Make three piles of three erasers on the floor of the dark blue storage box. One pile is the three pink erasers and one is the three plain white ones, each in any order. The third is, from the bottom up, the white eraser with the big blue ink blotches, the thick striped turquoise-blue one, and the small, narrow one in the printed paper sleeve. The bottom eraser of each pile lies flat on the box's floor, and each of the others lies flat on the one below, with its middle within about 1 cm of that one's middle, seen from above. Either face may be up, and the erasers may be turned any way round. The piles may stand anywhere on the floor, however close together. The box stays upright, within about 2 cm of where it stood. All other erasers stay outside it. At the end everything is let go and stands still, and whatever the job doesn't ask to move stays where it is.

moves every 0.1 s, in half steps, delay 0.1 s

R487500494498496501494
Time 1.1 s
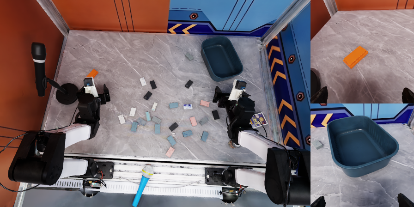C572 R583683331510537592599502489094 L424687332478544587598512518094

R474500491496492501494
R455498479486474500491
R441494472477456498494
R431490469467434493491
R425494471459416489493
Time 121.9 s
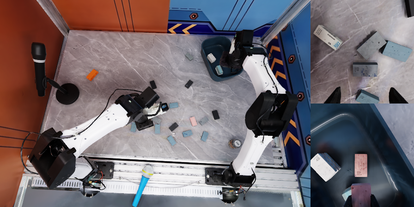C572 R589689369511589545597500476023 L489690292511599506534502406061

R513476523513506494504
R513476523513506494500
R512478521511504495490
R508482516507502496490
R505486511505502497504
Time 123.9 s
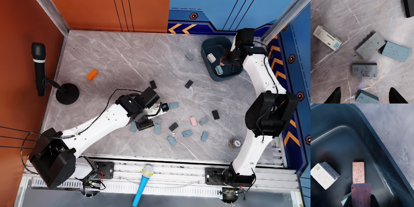C572 R590686372515586549596498473023 L489690292511599506534502406061

R501496502500500500504
R501496502
R501496502500500500490
R501496502
R501496502500500500504
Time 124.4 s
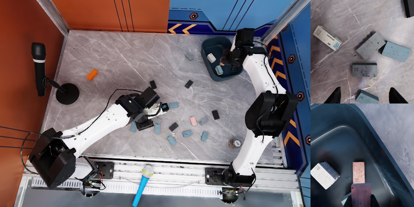C572 R590686372515586549596498473023 L489690292511599506534502406061

hold
R502502499500500500490
R502504499
R502504499500500500504
R501510509 L500510500
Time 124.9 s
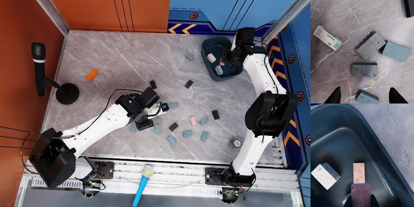C572 R590685373515585550596498473023 L489690292511599506534502406061

R501518519500500500490 L502522499
R502542535 L502546499
R502562542500500500504 L498570497
R501566533 L493576493
R501558523502500499490 L494568494
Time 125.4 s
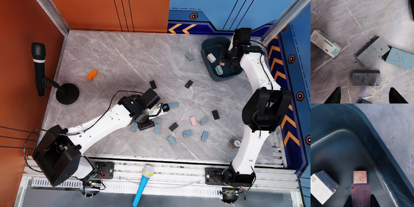C572 R590693377515586548596498473023 L490696293511599506533502406061

R501532519 L499544498
R501514516507500500504 L500530500
R501508512 L497522495
R500510507504500499490 L493518493
R499512503 L489516488
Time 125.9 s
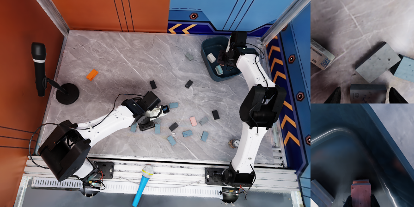C572 R590698379515586549596498473023 L491702294513599508533503406061

R500512500500500500504 L487516487
R499514498 L487516487495500503500
R501514497 L486516486495500503500
R501514497497500499490 L489512488495500503500
R501512497 L493506493
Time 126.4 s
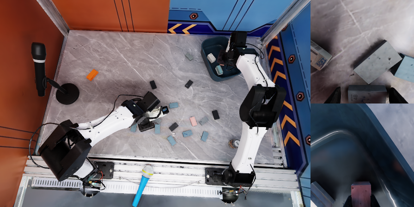C572 R590698380515585550596498473023 L490704293512599507533503406061

R499506498500500500504 L498502497
hold
R500498500500500500490
R500494500
R500494500500500500504
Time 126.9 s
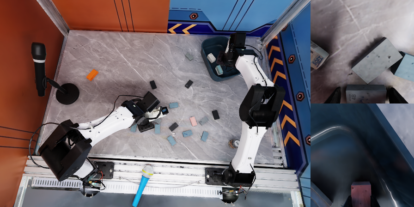C572 R590700379515586549596498473023 L489704293511599507533502406061

R500494500
R500496500500500500490
R500496500
R500494500500500500504
R500494500
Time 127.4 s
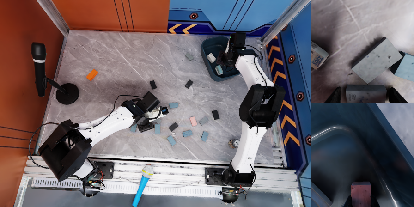C572 R590700379515586549596498473023 L490704292511599506533502406061

R500496500
R500496500500500500520 L499502498498500501474
R500496500500500500520 L499500498498500501474
R500494500502500499513 L497500499501500502486
R499494503 L497500499501500502493
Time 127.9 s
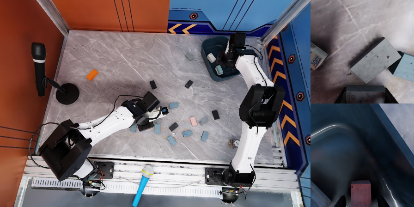C572 R590700379515586548596498473042 L490704292512599506533502406043

R501494504 L497500499501500502493
R501494504 L498500501501500502493
R501478504 L498498501501498502490
R501464504 L498494501
R498420501 L498478501
R498380497 L498460501
R484354465 L497440502502470499490
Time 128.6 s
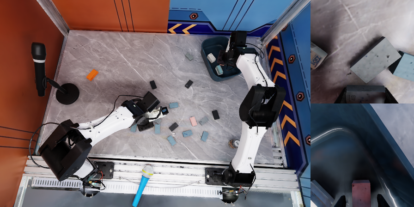C572 R590696380515586548596498473042 L489704292511599505533501406043

R468340430 L498420508505444497490
R443372382500492500500 L497400517509418492490
R429412353502484499500 L489390519511402491490
R421464339502476499500 L477416520510410493490
R420490351506472498500 L467444519508422494490
